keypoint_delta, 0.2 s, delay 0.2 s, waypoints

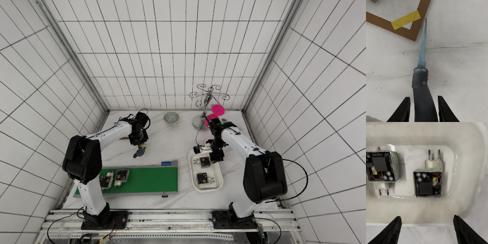R 159 700 342, -10 99 -3, -10 2 99, 73. L -273 729 454, -14 96 22, 91 3 42, 34. Camera 800, 0 76 65, 100 0 0

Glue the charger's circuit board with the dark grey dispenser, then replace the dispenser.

R500500499500501506500500497 L558508492480492519509495528
